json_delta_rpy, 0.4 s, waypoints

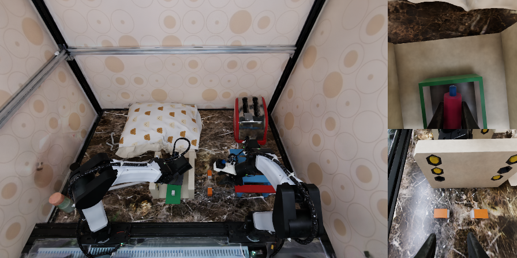R 198 -182 114, 2 71 -70, 100 -3 -1, 40. L 244 33 28, 41 -5 -91, -14 -99 -1, 19. Camera -151 -56 866, 64 -1 -76, -1 -100 0

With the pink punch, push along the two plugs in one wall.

{"right": {"position": {"x": 0.0, "y": 0.1, "z": 0.2}, "rotation": {"roll": 0.1, "pitch": -0.1, "yaw": 0.0}}, "left": {"position": {"x": -3.2, "y": 0.0, "z": 43.3}, "rotation": {"roll": -0.1, "pitch": 0.2, "yaw": -3.3}, "grip": 0.07}}
